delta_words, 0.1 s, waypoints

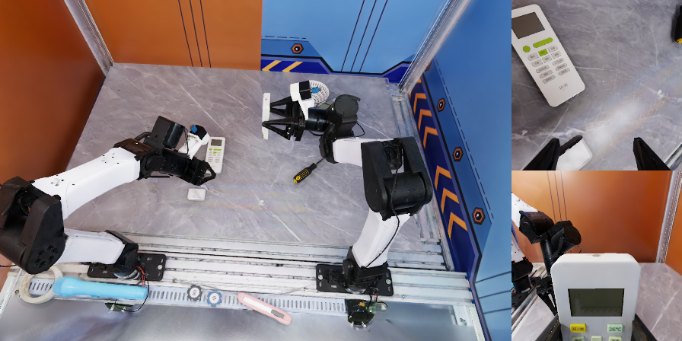R 42 591 508, -100 -7 6, 6 1 100, 52. L -140 747 430, 51 82 27, 78 -31 -54, 65. Camera 842, 1 86 50, 100 -1 0

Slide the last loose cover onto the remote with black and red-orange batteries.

R right 0 tipaway 0 close 41 L left 17 down 13 near 7 tipnear 7 ccw 8 tipleft 7 open 1
